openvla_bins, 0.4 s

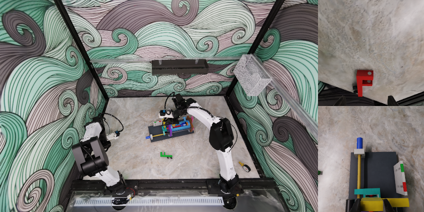R 42 117 891, -66 58 48, -20 -75 62, 25. L -368 280 863, -15 74 65, 67 56 -49, 50. Camera 905, -2 -64 -77

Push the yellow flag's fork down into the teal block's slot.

128 128 128 128 128 128 1 126 133 127 125 131 134 134
